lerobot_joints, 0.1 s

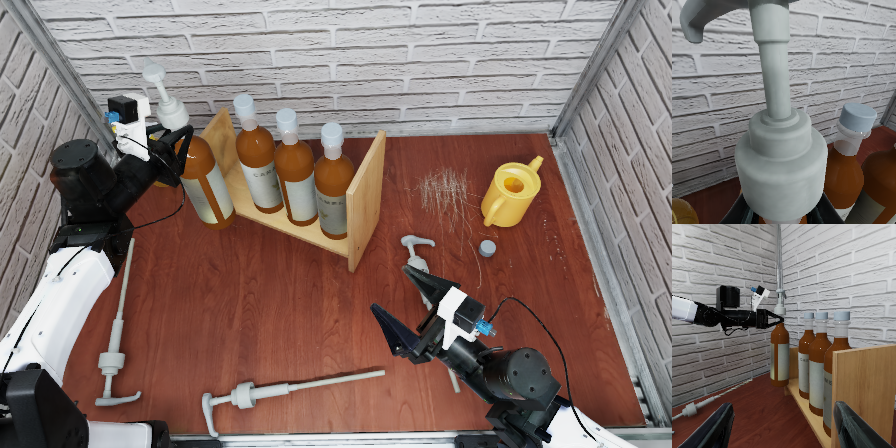R joints 48 37 9 45 -2 2, 193 -93 301, 63 72 29, 76 -65 -4, 70. L joints 3 84 65 13 29 0, 471 248 348, 89 -44 -9, -43 -90 5, 29. Camera -49 -22 892, 52 2 -86, -2 -100 -3
{"right_j1.pos": 48.4, "right_j2.pos": 36.9, "right_j3.pos": 9.5, "right_j4.pos": 44.7, "right_j5.pos": -1.6, "right_j6.pos": 2.0, "right_grip.pos": 79, "left_j1.pos": 3.2, "left_j2.pos": 83.9, "left_j3.pos": 65.0, "left_j4.pos": 13.4, "left_j5.pos": 28.8, "left_j6.pos": -0.4, "left_grip.pos": 32}

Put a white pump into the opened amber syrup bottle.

{"right_j1.pos": 47.8, "right_j2.pos": 37.6, "right_j3.pos": 9.5, "right_j4.pos": 44.9, "right_j5.pos": -2.6, "right_j6.pos": 2.2, "right_grip.pos": 80, "left_j1.pos": -0.3, "left_j2.pos": 91.8, "left_j3.pos": 72.5, "left_j4.pos": 29.4, "left_j5.pos": 24.9, "left_j6.pos": -0.5, "left_grip.pos": 0}
